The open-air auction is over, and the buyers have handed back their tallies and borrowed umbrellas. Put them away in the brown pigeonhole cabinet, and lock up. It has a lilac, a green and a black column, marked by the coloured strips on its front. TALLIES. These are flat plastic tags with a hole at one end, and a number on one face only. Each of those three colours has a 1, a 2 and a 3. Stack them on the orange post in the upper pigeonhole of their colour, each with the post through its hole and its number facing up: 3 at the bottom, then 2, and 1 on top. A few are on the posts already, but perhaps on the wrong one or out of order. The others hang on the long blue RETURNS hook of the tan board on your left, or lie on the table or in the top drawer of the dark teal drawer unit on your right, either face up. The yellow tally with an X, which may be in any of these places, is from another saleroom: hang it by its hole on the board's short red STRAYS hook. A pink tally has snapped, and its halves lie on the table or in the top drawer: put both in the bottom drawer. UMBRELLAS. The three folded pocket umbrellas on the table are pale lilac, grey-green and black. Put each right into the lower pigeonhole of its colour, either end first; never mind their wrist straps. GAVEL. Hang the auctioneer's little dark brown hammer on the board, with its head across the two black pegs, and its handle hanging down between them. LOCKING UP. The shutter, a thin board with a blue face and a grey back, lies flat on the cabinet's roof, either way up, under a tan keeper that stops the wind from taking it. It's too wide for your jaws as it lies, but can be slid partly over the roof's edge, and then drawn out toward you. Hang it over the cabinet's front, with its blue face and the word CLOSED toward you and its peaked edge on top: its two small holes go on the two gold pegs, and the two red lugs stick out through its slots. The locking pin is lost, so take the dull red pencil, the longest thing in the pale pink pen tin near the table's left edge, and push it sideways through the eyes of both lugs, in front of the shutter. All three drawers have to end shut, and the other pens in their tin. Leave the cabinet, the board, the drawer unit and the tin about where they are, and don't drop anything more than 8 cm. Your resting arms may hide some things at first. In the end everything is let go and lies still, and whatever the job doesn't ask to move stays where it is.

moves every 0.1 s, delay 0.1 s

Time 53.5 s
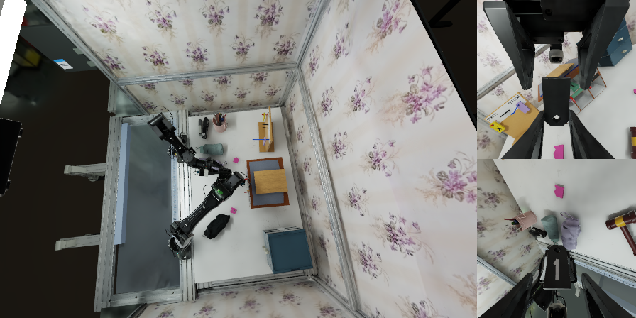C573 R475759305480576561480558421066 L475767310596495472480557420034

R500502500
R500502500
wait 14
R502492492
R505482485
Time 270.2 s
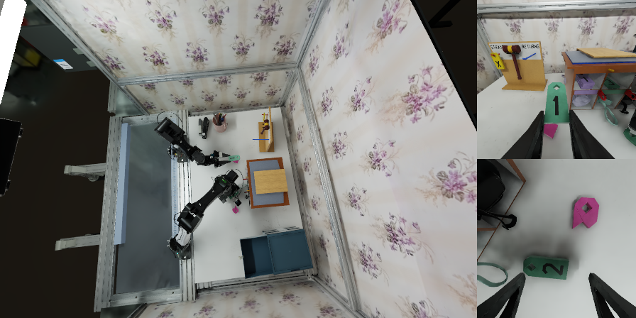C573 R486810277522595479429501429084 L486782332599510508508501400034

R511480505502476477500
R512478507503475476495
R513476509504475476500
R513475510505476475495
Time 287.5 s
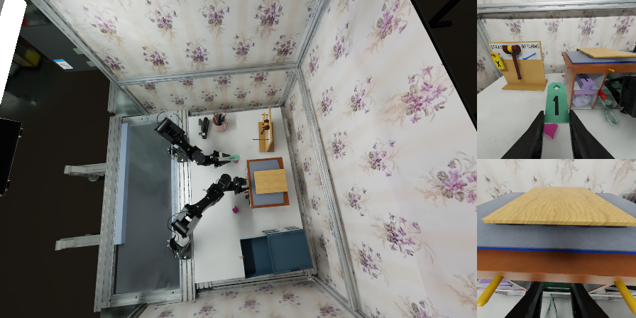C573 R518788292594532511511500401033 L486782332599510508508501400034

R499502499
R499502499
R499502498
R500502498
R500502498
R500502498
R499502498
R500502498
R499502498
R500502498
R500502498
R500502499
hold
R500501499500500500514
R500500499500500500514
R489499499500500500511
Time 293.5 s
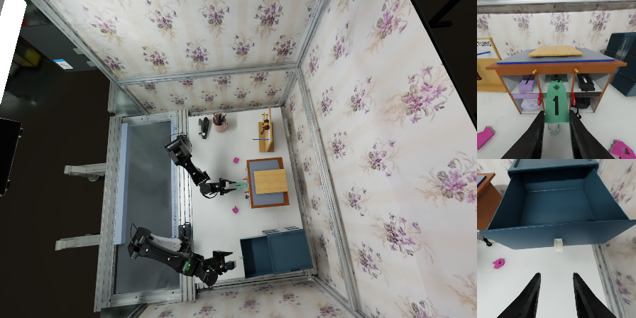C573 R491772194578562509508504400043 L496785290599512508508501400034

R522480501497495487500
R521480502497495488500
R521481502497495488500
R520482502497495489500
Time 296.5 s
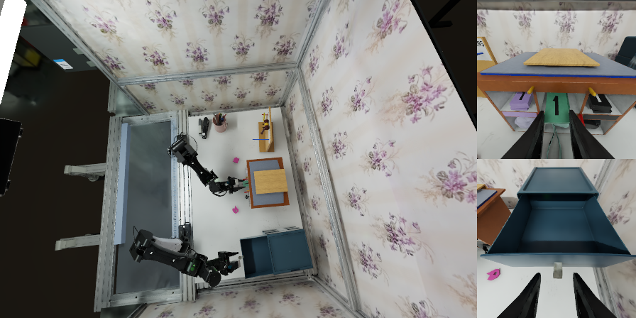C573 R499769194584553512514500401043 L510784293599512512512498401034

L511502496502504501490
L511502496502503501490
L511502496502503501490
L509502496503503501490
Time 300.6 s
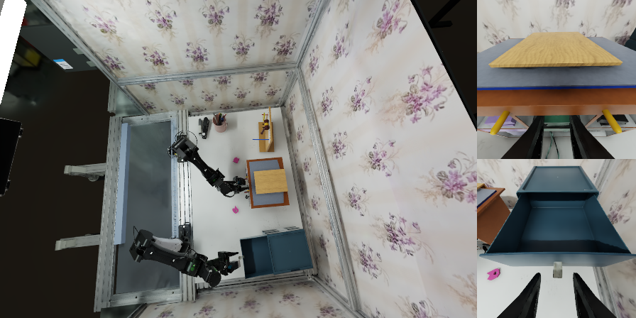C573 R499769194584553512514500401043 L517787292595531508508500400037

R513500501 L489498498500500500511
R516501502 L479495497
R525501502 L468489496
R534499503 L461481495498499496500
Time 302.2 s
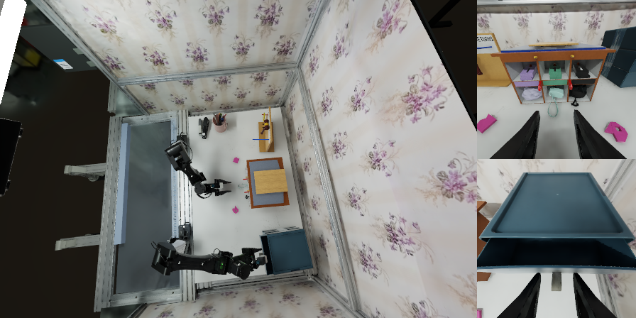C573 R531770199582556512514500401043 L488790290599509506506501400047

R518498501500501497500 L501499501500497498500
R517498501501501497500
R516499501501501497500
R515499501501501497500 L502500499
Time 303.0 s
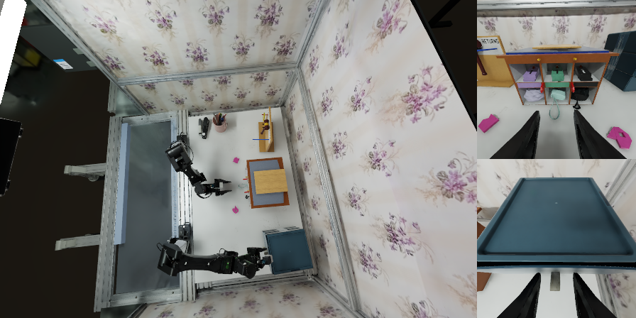C573 R537770199583555512514500401043 L488790290599507509509500400047

R508499501
R508499501
R508500501
R508500501
R506500501
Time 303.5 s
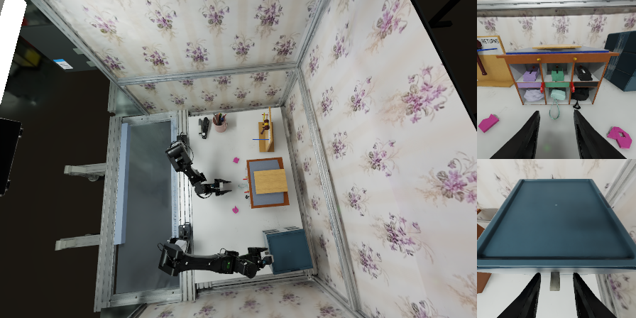C573 R538770199583554512514500401043 L488790290599507509509500400047

R504499500
R503500500
R502499500
R502499501
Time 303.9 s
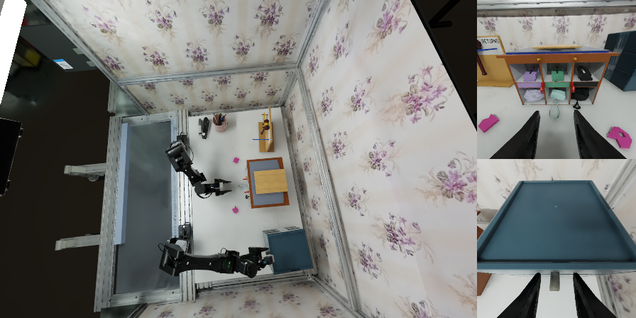C573 R539770199584554512513501401043 L488790290599507509509500400047

hold
hold
hold
hold
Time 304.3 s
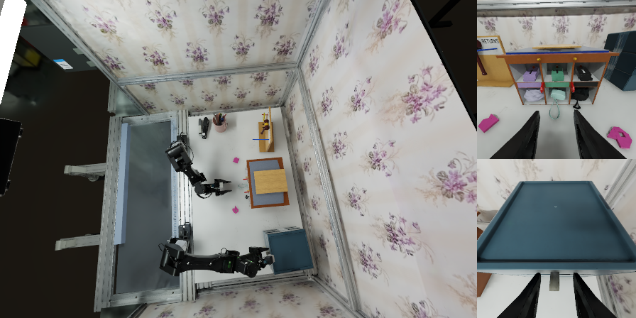C573 R539770199584553512513501401043 L488790290599507509509500400047

R490501499 L504493512500502504494
R479503497 L507487524501504508494
R469505496 L508479536501505511500
R469504496 L506478529498505508500
R475514496500499499495 L505482526499506510494
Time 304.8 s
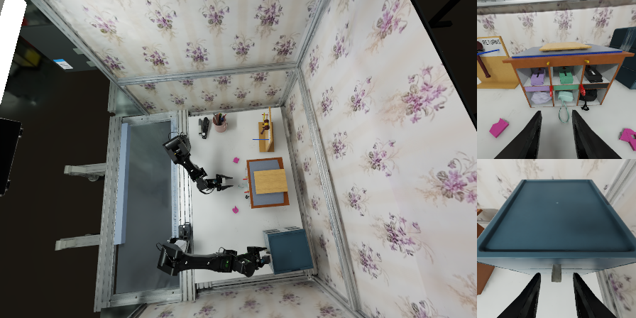C573 R534770199585552511513500401043 L492783300599513509509501400042

R481528497500499498495 L504491527502508513494
R480543498501499499500 L503490533503509515500
R484534499 L502490527501507511500
R488530498501498497500 L501492525501508512493
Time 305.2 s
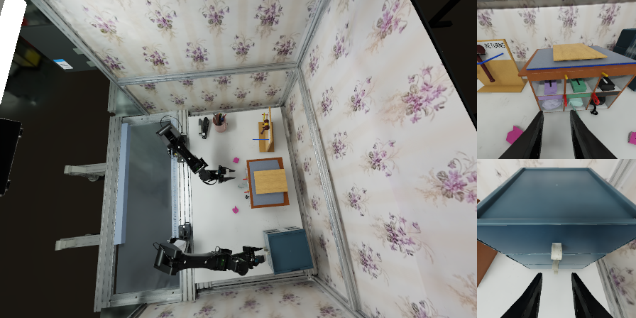C573 R530779199586549511512500401038 L495777310597522505504502400037

R488533497501498496500 L501496526503508514493
R484544498501498497500 L502491532503509515500
R486537499 L501488526501507511500
R488531499501499498500 L501484522501509511494
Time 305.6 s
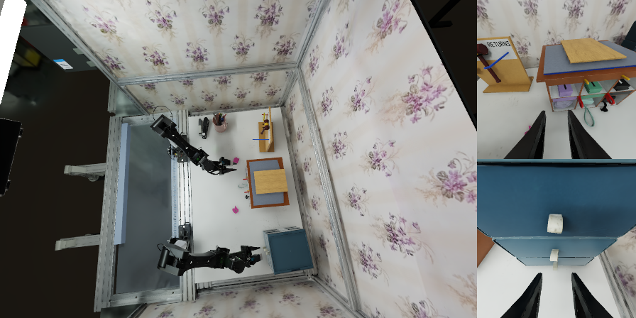C573 R528787198588546511513500401038 L497775319594533502501503400030

R490528499501499496500 L502483522502510512494
R487537498501499497500 L504479528502510513500
R486534499 L502480522501508509500
R495522500 L500482520501510510494
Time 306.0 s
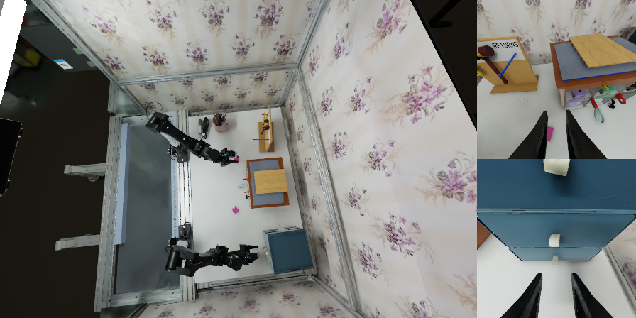C573 R527799198589543511513500401038 L500769331590544499497504400025

R505511501 L499484522501511512494
R510514502501499499500 L501478529501511512500
R507514501 L499477521501509508500
R501510502 L497478518501511509493
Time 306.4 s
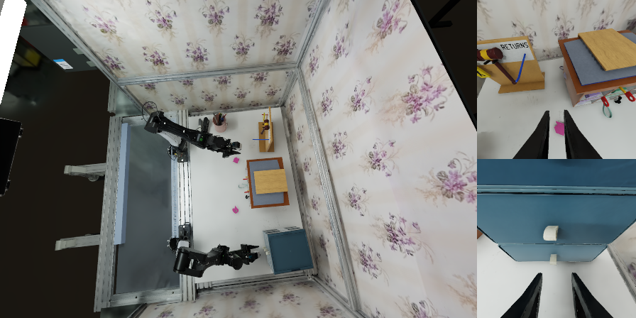C573 R530801198591540511513499401038 L503766340584554496492504400019

R496505501 L497480520501512511493
R495505500 L500476528500511512500
R495507500501500504500 L499484520500509509500
R494508500501500504500 L497491516501510511500
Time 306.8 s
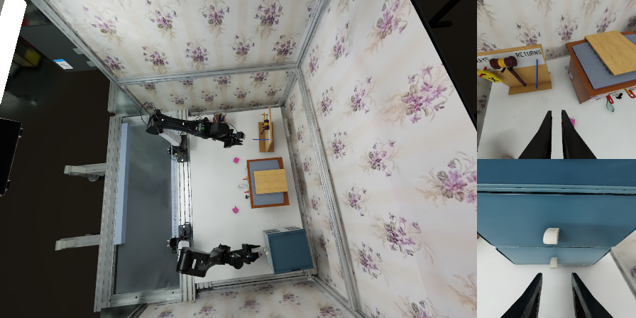C573 R531801198592538512513499401038 L506756352579561492487504401013

R494508500501500504500 L496492519501511513500
R494508500501500504500 L500484525501511513500
R494507500501500504500 L499484522500509510500
R495506500501500503500 L494488514500509509488
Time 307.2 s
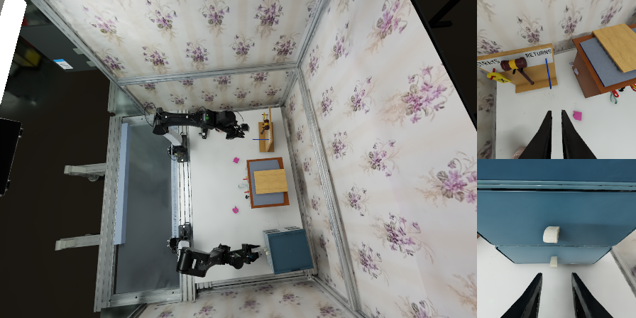C573 R531802198591539512513499401038 L508753360571569489482503402013

R496504501 L492493510500509509488
R497501501 L494493509499508508500
R498500501 L496492510499507507500
L495493507499506506500
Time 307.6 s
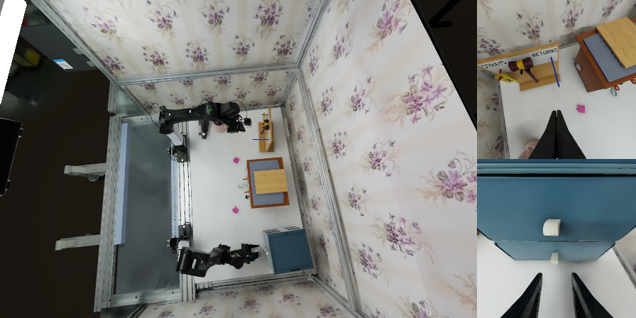C573 R530803198590542512513500401038 L508750365565575486476502403000

R500497501 L495493504499505504500
R500497501 L494494503499505504500
R500497500 L496493503499504503500
R501497500 L497492504499504502500
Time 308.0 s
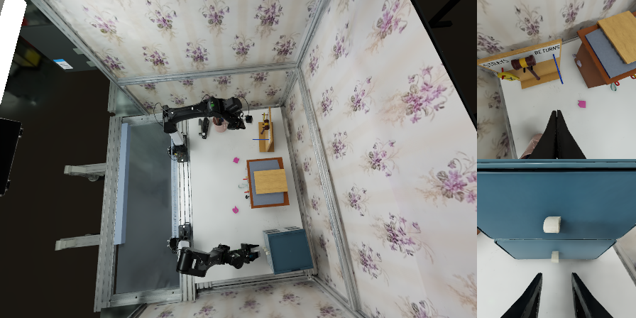C573 R529804198590542512513500401038 L508749369560578484473501404000

R501498500 L497493504499504502500
L497494502499503502500
R501498500 L497495499499503501500
L496496497
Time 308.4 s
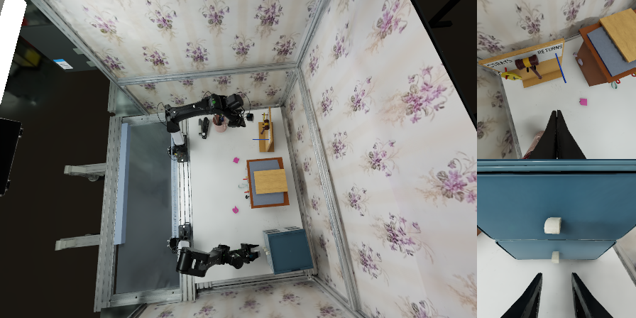C573 R529804198590542512513501401038 L509748371558580484472501404000

L496496496
L498495497
L499494497
L499494498
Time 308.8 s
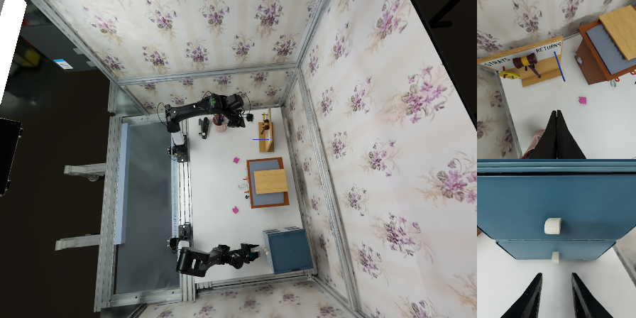C573 R529803198590542512513500401038 L508748370557580483471500404000

L499496499
L499497499
L499498499
L499498500
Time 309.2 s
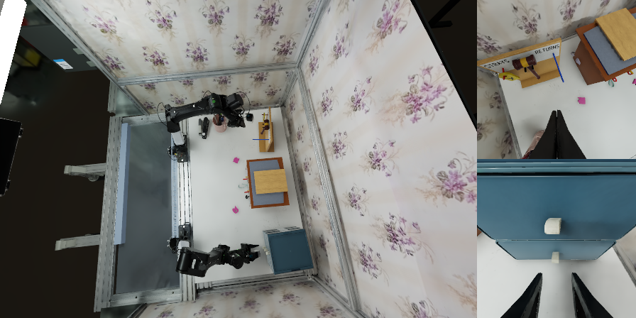C573 R529803198590542512513500401038 L508747370557580481470499405000

hold
L499498500
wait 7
R507503501
R512505502
R516507502
R513510502
R510514502
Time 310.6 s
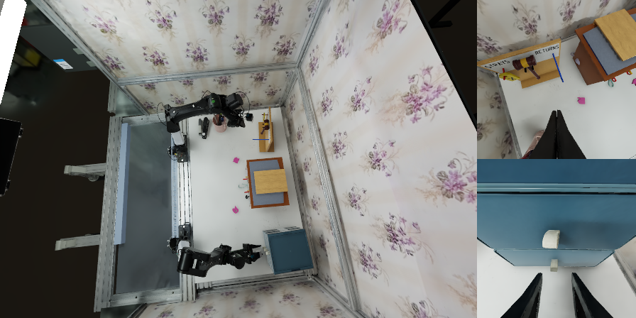C573 R533802199591539513514500401038 L508747370558580481470499405000

R508515501500500503500
R510515501
R509516502500501503500
R509516503500501503500
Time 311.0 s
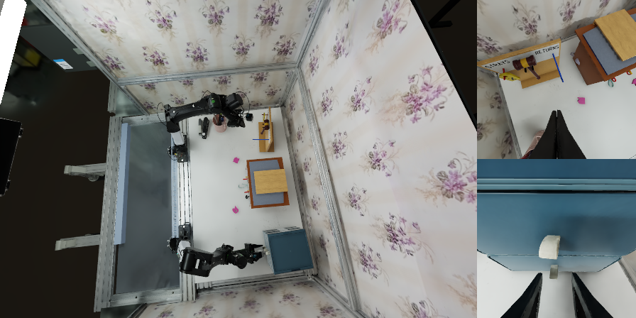C573 R536803199591539513514500401038 L508747370558580481470499405000

R509516503500501503500
R507514501
R504512500
R502512499
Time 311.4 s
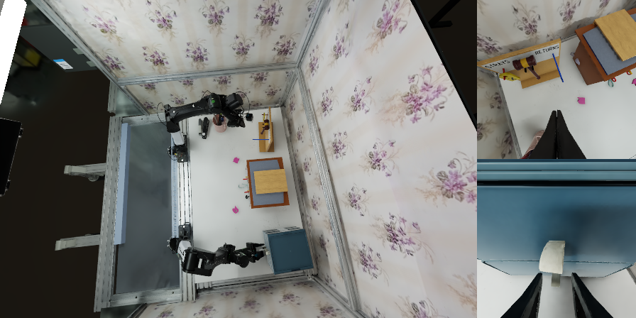C573 R538804200591539514515500401038 L508747370558580481470499405000

R502512499
R502512500
R502512500
R501511500
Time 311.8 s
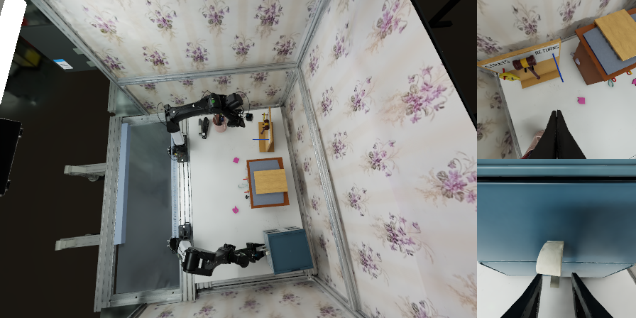C573 R538805200591539513514500401038 L508747370558580481470499405000

R500506500
R500502499
hold
R500501500500500500495
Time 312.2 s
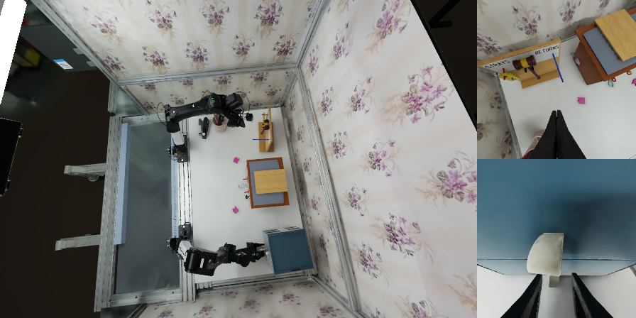C573 R538806199590541512513500401038 L508747370558580481470499405000

R499501500500500500495
R499501501500500500494
R500501500500500500494
R499501501500499500494
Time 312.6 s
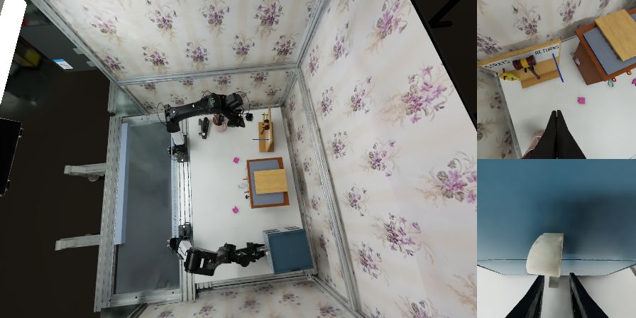C573 R538807199590541512513500401030 L508747370558580481470499405000

R499501500500499500494
R500500500500500500494
R500500500500500500494
R500500500500500500494
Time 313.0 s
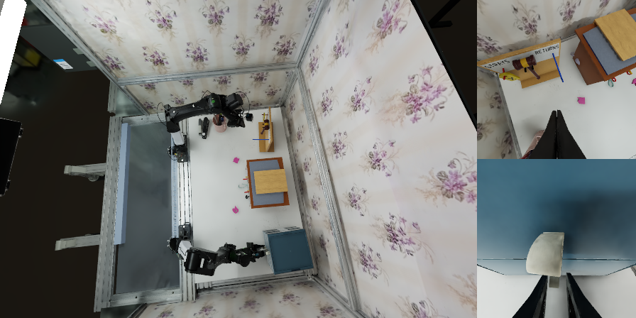C573 R538807199590541512513500401023 L508747370558580481470499405000

R500500500500500500494
R500500500500500500494
R500500499500500500494
R500500498500500500494
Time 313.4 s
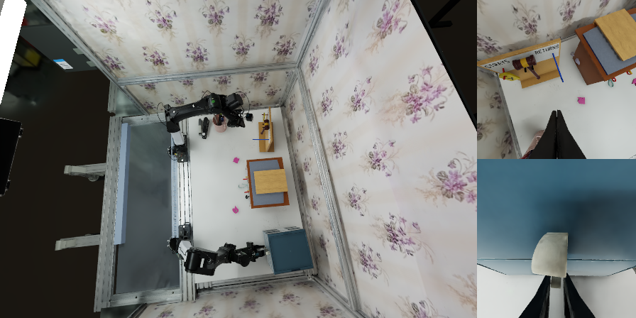C573 R538807200590541514515501401014 L508747370558580481470499405000

R500500498499500500495
R500500499499500500495
R500500499499500500495
R500500499500500500507
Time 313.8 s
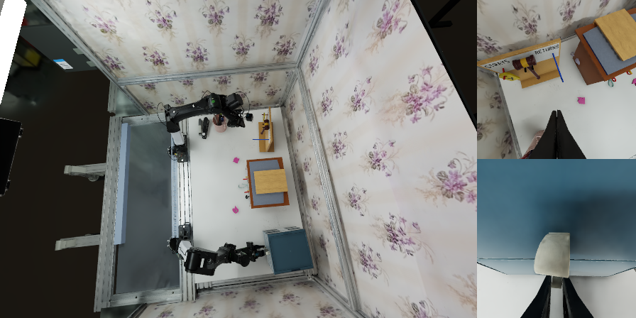C573 R538807200590541514515501401013 L508747370558580481470499405000

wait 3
R496500499
R492500499
R481500497499500501500
R469500495499500503500
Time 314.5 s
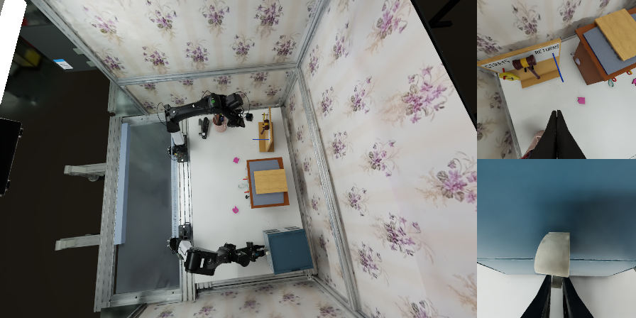C573 R538807200590541514515501401013 L508747370558580481470499405000

R460500494499500507500
R458500494499499508500
R459500495499499509500
R459500497499498508500
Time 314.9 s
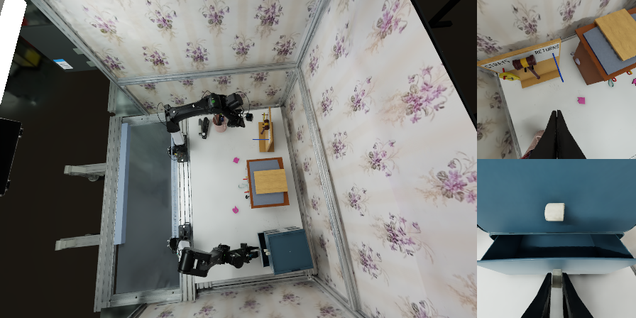C573 R526807198588546511513500401013 L508747370558580481470499405000

R459500498499497507500
R459500499499495506500
R461500500500495504500
R465501502500494502500
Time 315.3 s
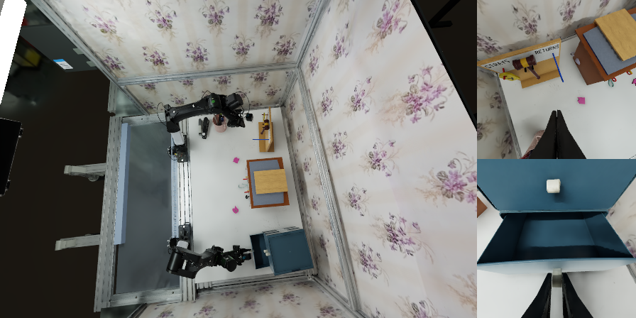C573 R514807195585551510512499401012 L508747370558580481470499405000

R470502504500494501500
R480502506500494501500
R482502507500494501500
R483503507500495501500
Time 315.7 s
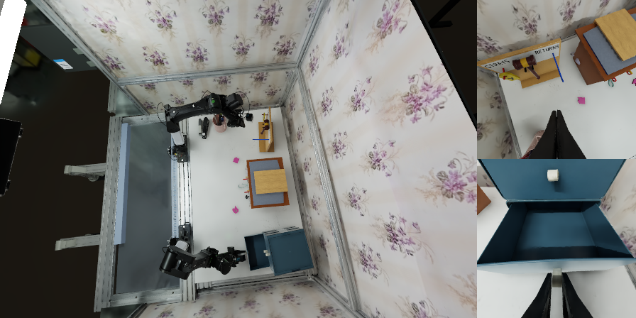C573 R509807193585551511513499401012 L508747370558580481470499405000

R481503507501495501500
R482503507501495502500
R483504507501495502500
R483504507501495502500
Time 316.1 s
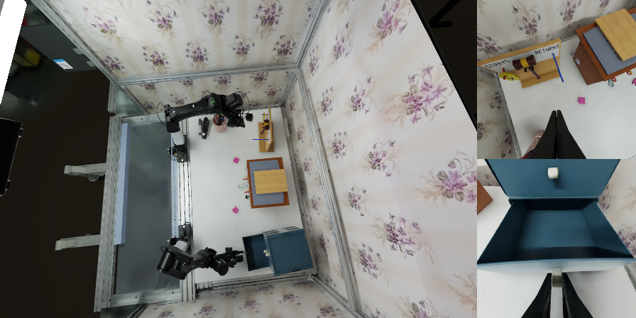C573 R506807193585551511513499401012 L508747370558580481470499405000

R482504507501495502500
R484504508501496503500
R487504509501496503500
R490504509501496503500
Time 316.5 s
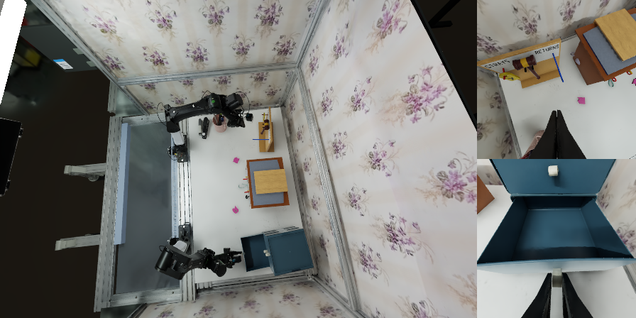C573 R503807192585552511514499401012 L508747370558580481470499405000

R491504509501496502500
R491504509501496502500
R491504509501496502500
R492504509502496502500
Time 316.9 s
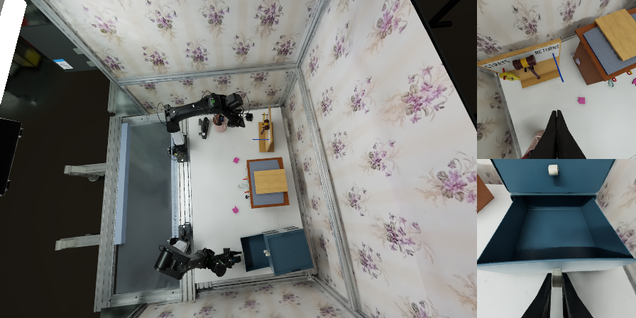C573 R503807192585552511513498401012 L508747370558580481470499405000

R494504508502496502500
R496504508502496502500
R496504508502497502500
R497504508502497502500
